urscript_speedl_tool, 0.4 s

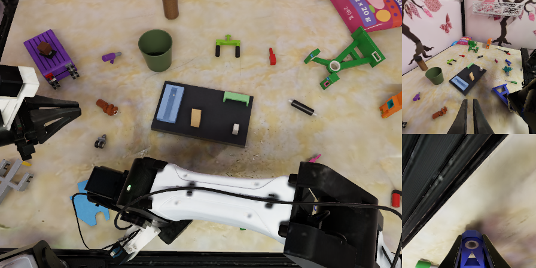R -72 685 116, 3 100 0, -70 2 71, 30. L -217 476 255, 85 30 44, 45 0 -89, 9. Camera 712, -1 91 41, 100 1 0

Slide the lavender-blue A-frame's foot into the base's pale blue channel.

speedl(in_tool([0.006, 0.012, -0.053, -0.06, 0.03, 0.00]), a=5) # right
rq_move(254) # right
speedl(in_tool([0.000, 0.000, 0.000, 0.00, 0.00, 0.00]), a=5) # left
rq_move(232) # left
